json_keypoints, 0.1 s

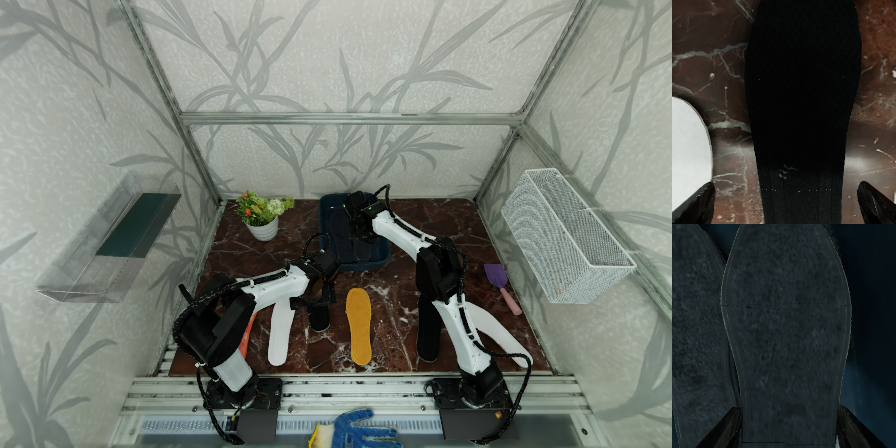R 499 -44 71, 45 -5 -89, -5 -100 3, 61. L 254 131 45, 20 4 -98, 16 -99 0, 90. Camera -119 57 878, 64 0 -77, 0 -100 0
{"right": {"points": [445.4, -37.6, 178.0, 500.7, -3.4, 69.4, 497.0, -84.3, 72.2]}, "left": {"points": [229.5, 126.4, 162.5, 262.4, 76.3, 44.8, 245.2, 185.1, 45.2]}}

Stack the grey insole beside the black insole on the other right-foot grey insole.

{"right": {"points": [447.2, -35.0, 167.6, 504.3, -9.6, 60.2, 501.7, -74.1, 63.0]}, "left": {"points": [236.1, 120.7, 161.1, 269.7, 69.5, 43.9, 252.6, 179.4, 43.8]}}
